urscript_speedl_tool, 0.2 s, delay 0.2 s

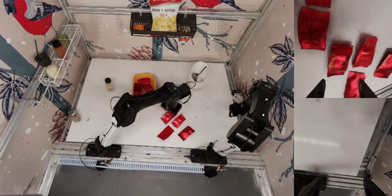R 505 816 371, 0 100 -1, 99 1 12, 61. L 147 870 422, 11 99 7, 80 -5 -59, 48. Camera 974, 0 86 51, 100 0 0

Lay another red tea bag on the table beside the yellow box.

speedl(in_tool([0.000, 0.000, 0.000, 0.00, 0.00, 0.00]), a=5) # right
rq_move(75) # right
speedl(in_tool([0.019, -0.128, -0.011, 0.12, -0.02, -0.46]), a=5) # left
rq_move(95) # left
